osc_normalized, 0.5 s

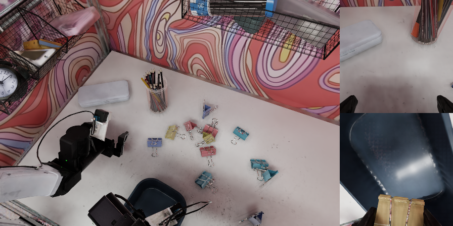R 127 72 103, 7 15 -99, -56 -81 -16, 51. L 366 304 67, 87 2 -49, 1 -100 -2, 93. Camera 135 -10 722, 48 21 -85, 40 -92 0

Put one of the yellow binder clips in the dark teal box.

[-0.083, 0.074, -0.017, -0.004, 0.006, 0.014, 0.16, 0.000, 0.000, 0.000, 0.000, 0.000, 0.000, -0.99]
